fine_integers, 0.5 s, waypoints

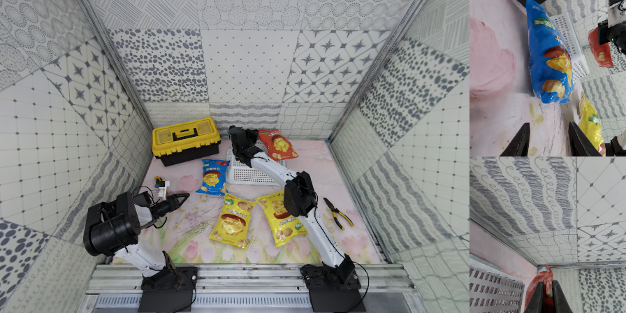R 594 -50 210, 85 -50 -17, 5 -24 97, 8. L 313 293 59, 61 -75 -25, -22 -47 86, 43. Camera -41 61 799, 63 0 -78, 0 -100 0
59401,-5042,20985,16656,7521,8804,797,31256,29281,5895,18913,1887,8176,4300

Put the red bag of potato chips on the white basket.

58879,-4876,17073,16542,7425,8062,432,31203,29280,5876,18906,1866,8262,4366
